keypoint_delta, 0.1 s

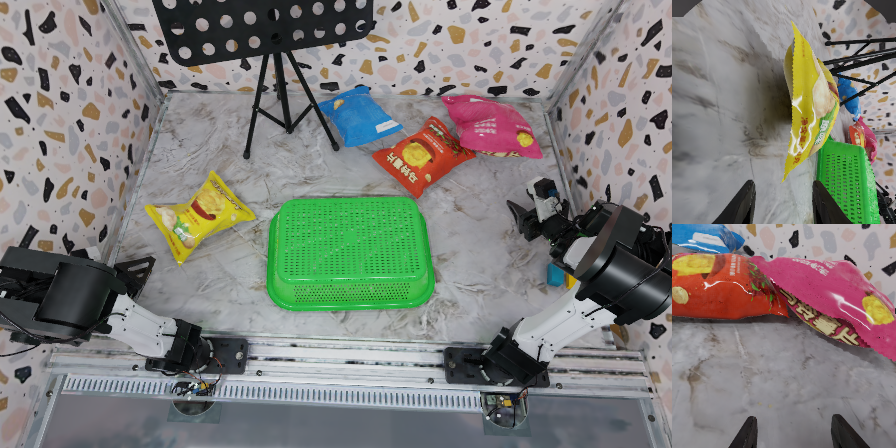R 426 774 484, -36 32 88, 87 -23 44, 48. L -401 773 316, 37 41 83, 51 -84 18, 42. Camera 851, 0 88 48, 100 0 0

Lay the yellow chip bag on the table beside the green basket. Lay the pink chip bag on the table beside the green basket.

R500494541520510509499451508 L506467495499489503504492506
